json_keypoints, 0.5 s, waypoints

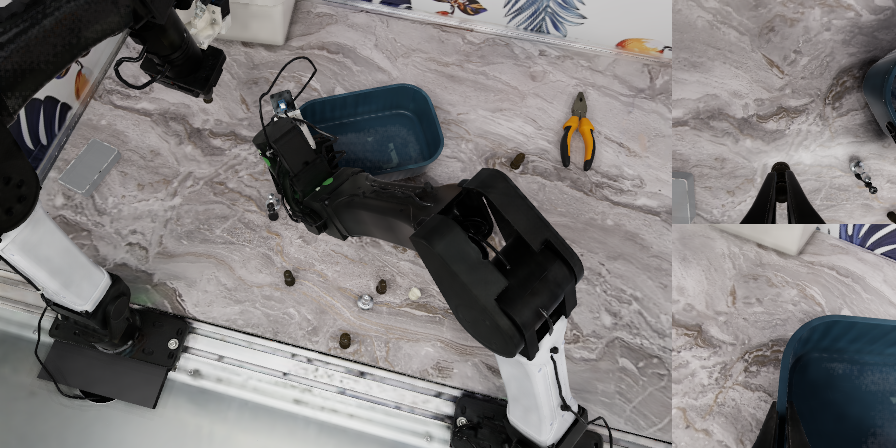R 350 120 63, 73 35 -59, 50 -86 12, 6. L 359 268 152, 22 -1 -98, -15 -99 -2, 10. Camera -49 -50 722, 39 11 -92, 25 -97 -1
{"right": {"points": [262.4, 79.0, 133.6, 343.9, 131.6, 61.7, 356.7, 109.4, 64.7]}, "left": {"points": [332.5, 269.8, 269.0, 356.9, 253.3, 151.7, 361.2, 282.7, 152.2]}}

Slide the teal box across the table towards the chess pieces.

{"right": {"points": [235.1, 78.1, 134.3, 321.2, 121.0, 61.8, 330.1, 103.1, 64.6]}, "left": {"points": [331.6, 268.5, 268.9, 356.4, 253.8, 152.0, 359.7, 273.5, 151.9]}}
